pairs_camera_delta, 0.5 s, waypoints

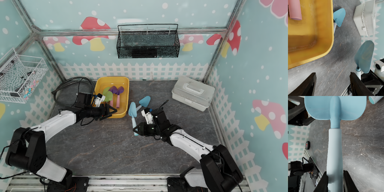R -41 187 821, -80 16 58, 60 27 75, 24. L -188 101 881, 76 12 64, 62 -45 -64, 57. Camera 887, 0 -62 -78

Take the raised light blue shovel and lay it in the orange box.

R: position x=-36 y=-65 z=-31 rotation rx=+1.3 ry=-20.6 rz=+21.0 grip=-24 | L: position x=+38 y=-23 z=-66 rotation rx=+9.0 ry=+22.6 rz=-16.8 grip=+1
